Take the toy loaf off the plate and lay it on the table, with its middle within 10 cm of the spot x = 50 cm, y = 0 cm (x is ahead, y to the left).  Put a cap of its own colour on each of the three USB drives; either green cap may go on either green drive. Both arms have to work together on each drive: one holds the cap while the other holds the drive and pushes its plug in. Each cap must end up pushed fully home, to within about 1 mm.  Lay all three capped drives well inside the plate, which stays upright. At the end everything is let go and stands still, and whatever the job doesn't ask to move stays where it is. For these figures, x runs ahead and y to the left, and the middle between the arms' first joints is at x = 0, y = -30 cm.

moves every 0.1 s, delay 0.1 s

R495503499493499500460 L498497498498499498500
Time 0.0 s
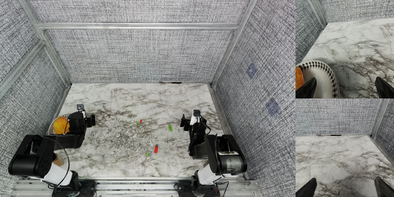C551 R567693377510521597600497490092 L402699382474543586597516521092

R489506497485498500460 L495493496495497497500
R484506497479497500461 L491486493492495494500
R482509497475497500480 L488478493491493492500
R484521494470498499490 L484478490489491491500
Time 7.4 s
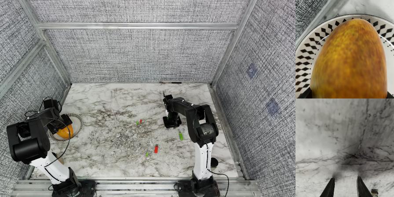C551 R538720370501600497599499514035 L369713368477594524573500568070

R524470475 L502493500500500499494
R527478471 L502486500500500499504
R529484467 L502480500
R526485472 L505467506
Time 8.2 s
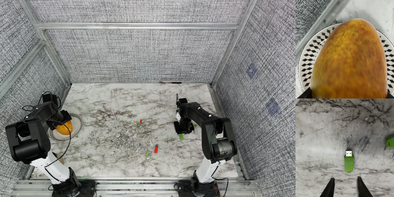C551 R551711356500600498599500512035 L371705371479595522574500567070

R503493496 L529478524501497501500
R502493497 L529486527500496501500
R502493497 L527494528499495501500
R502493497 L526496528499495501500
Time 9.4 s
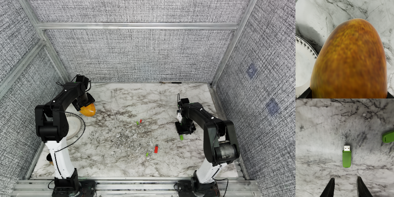C551 R552709354500600498599500515035 L400701400479595524574499568070

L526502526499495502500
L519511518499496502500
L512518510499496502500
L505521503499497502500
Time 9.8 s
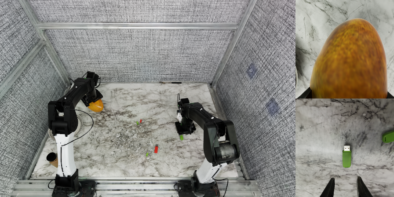C551 R552709354500600498599500515035 L409704409479595524573499569070

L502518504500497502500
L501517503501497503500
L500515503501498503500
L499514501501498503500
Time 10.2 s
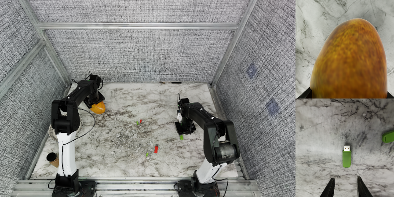C551 R552709354500600498599500515035 L410710409479595522572500570070

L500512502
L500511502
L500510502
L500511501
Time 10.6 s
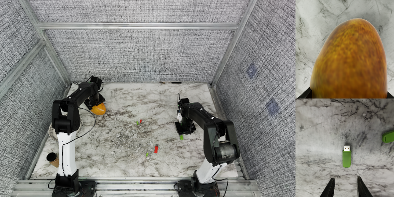C551 R552709354500600498599500515035 L410713409478595522571500570070

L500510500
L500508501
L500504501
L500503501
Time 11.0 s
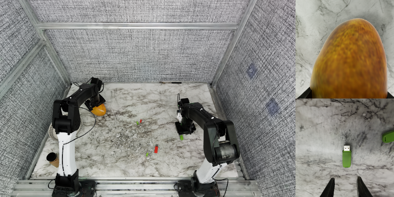C551 R552709354500600498599500515034 L410715409478595522571500570070

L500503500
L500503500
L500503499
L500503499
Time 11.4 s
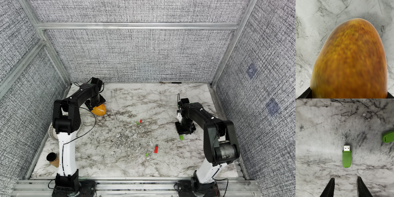C551 R552709354500600498599500515034 L410715410477595523571500570070

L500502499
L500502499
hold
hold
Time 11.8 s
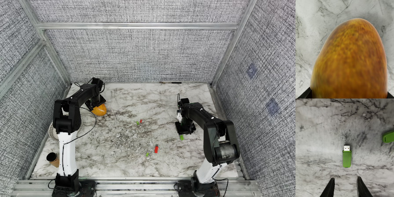C551 R552709354500600498599500515034 L410716410476594523571501571070

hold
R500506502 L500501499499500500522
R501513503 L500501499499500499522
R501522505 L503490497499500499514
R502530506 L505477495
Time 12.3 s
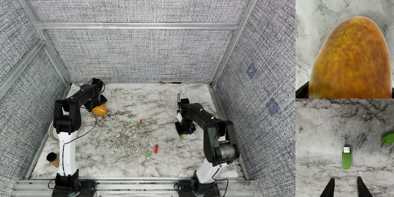C551 R552710355500600499599500515034 L410717410476594522571502571091

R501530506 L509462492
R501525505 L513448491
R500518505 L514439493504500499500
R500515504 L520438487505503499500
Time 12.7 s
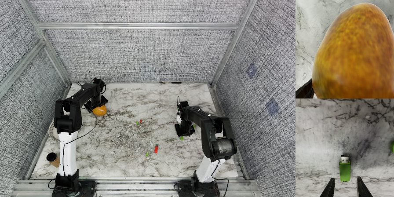C551 R553718356500600499599500514034 L413714406475595517571505571091

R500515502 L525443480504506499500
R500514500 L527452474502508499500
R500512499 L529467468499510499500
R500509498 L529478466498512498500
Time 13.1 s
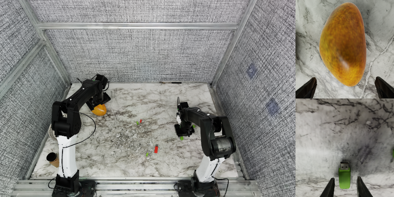C551 R553720357500600501599500514034 L420703403477595521574503567091

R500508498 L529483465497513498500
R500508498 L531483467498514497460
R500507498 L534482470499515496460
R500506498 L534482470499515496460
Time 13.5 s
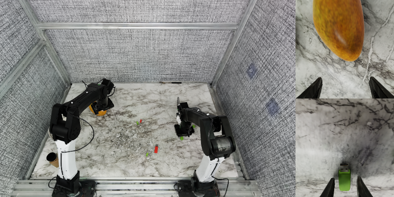C551 R553721357500600500599500514034 L430702390479596517582508556062

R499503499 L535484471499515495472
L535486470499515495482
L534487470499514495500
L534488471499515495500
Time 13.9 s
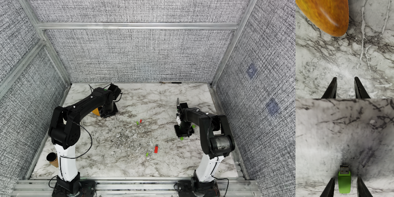C551 R553722356501600499599500514034 L440703380482597515590510543025

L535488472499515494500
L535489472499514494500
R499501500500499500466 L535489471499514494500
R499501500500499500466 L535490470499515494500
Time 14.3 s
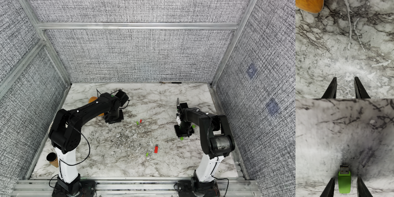C551 R553722357501600499599500514026 L451705370485598513595511528025

R499501499499499500484 L535490470499514494500
R499495499499499500484 L535490470498514494500
R499490499499499500484 L535490471498514494500
R499485499 L534490471497514494500
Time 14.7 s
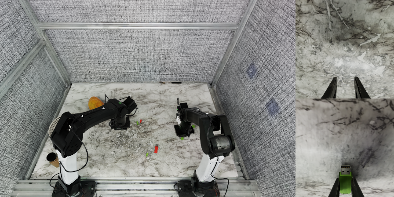C551 R553722356501600499599499515017 L461706360488599511599511513025

R499476500 L534491469497514494500
R499467502 L534492468497514494500
R499461503 L533494467496514495500
R499462502 L533494468496514495500
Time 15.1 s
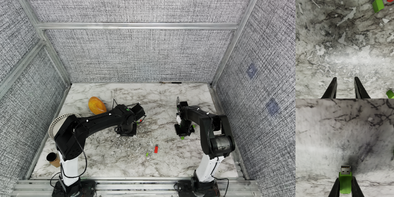C551 R553718356501600497599500515017 L472707351491599510600509498025

R500466499 L534495468495514495500
R500472497 L533497469494514495500
R500478497 L535498469494514496500
R500482499 L534498471494513496500
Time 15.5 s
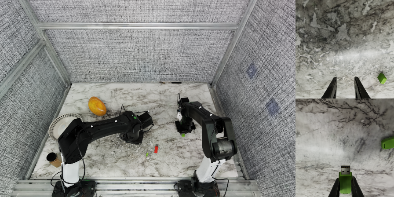C551 R553711357501600497599500515017 L480708342494600507599507485025

R500485500 L532496474495512496500
R500486501 L526494479495510496500
R500486502504500500490 L521493483496508497500
R500488503504500500490 L517493486496507497500
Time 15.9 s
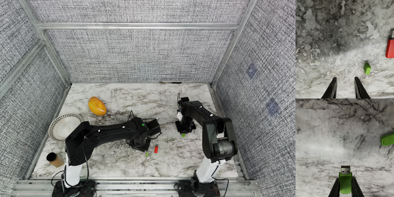C551 R553709356501600496599500515017 L490711333496600504596505472025

R500493502 L514493487496506498500
R500498501 L512493488496505498500
L511492489497505498500
L510492490497505498500
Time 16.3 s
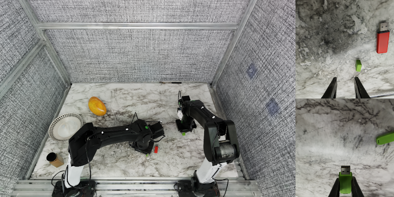C551 R553707357500600499599500515017 L494711329497600502594504467025

L510492490497504498500
L511492491497504498500
L509492492497504498500
L506491494497503498500
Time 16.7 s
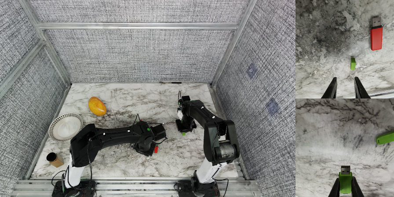C551 R553707356500600499599500515017 L496712328497600502594503465025

L504491495497502498500
L504491496497502498500
L504491497497502498500
L503491497498502498500
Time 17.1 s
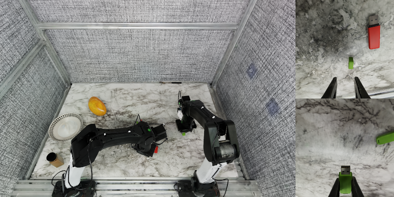C551 R553707356500600499599500515017 L497712327497600501593503463025

L503492498
L501495498
L501495499
L501496500
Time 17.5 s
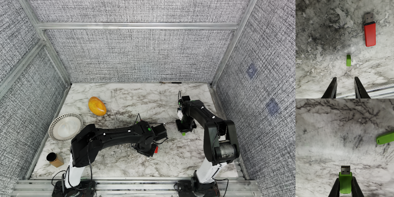C551 R553707356500600499599500515017 L497711326498600499593501462025

L500497500
L500497500
L500497501
L500497501
L500497500
L501497501
L500498501
L500498501
L500498500
L500498500
hold
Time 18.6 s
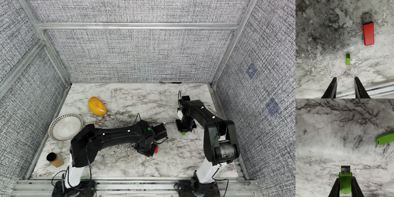C551 R553707357500600499599500515017 L497710326499600499592501462025

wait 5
L502506503
L505511506
L507516508
L508520509
L508522509
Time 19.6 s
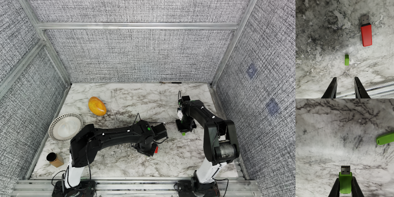C551 R553707357500600499599500515017 L498710326500600499592500462025

L507522508
L506519508
L505518507
L503518506
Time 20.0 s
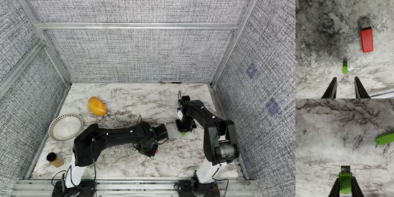C551 R553707357500600499599500515017 L500714327500600499592500461025

L501520505
L499522504
L497522503498500503500
L496520503498500504500
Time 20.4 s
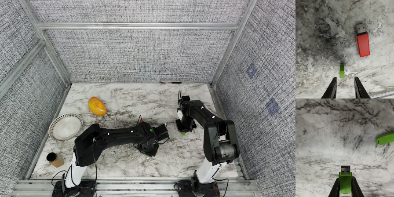C551 R553707357500600499599500515017 L501715328502600500592498461025

L496518503498500504500
L496516502498500503500
L497514502
L497514502
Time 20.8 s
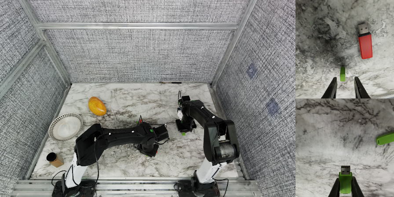C551 R553707357500600499599500515017 L501716328501600500592499461025

L497512501
L498508500
L499503500
hold
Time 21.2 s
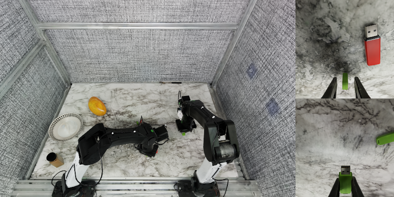C551 R553707357500600499599500515017 L500720329499600499592501461025

hold
hold
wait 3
L500499500500500500476
L500499499500500500476
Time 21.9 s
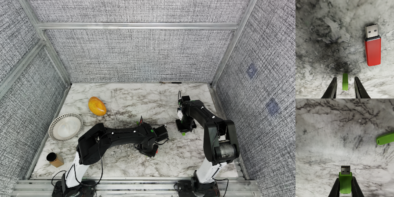C551 R553707357500600499599500515017 L500720329499600498592501461017

L499490500500500500492
L499481502500500500494
R485498498500504504490 L492473510498501495494
R470496496501507508490 L488466520496502489494
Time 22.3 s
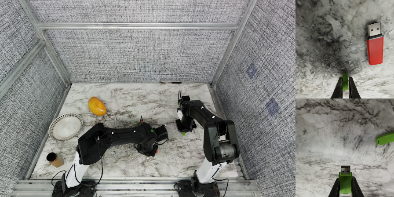C551 R553707357500600499599500515017 L499720328498600498592501461007

R468495496501508509490 L489465521496502487494
R461493495502509511490 L488467521496503485494
R458489496504512513490 L491474516495506484494
R453487496505513515490 L489479515493507483494
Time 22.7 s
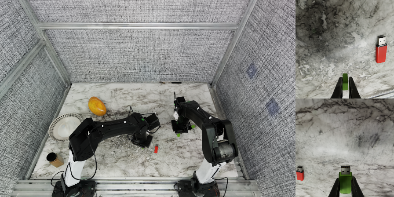C551 R545707355495600498599505510017 L494713337506600494593492463007

R462486499505511513490 L495482512495506486494
R462485501505512513490 L496479515496506484494
R460486501505513514490 L497477515497507483494
R453485499505514515490 L494475518496507480494
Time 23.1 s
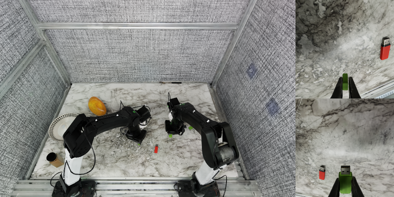C551 R533706353485599501599515501017 L489712342516598485590480463007

R462486499505511513490 L496477515497505484494
R461485501505512514490 L495476515497506483494
R459484502505513515490 L496475514496507483494
R453483501505514516490 L494473517495507481494
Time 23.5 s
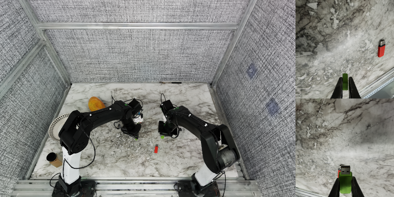C551 R521705351475597505596525491017 L484709349530593478585464462007

R461483502505510514490 L496476515497505484494
R461483503505511514490 L496480515496506484494
R458482503506513515490 L496484513493507484494
R452481502506514516490 L494482517492507483494
